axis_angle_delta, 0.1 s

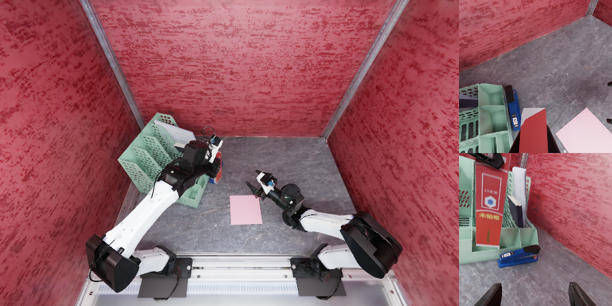R 311 -54 199, 71 71 -3, 68 -67 29, 61. L 340 105 294, 71 -44 -55, -54 -84 -2, 10. Camera -120 64 894, 64 -1 -77, 0 -100 1

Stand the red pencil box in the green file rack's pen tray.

right position: -0.4 -2.2 0.0; rotation: -0.67 -0.71 -0.21 10.0; gripper: 6.0
left position: -2.2 6.2 -0.7; rotation: -0.02 0.18 0.98 8.2; gripper: 0.0
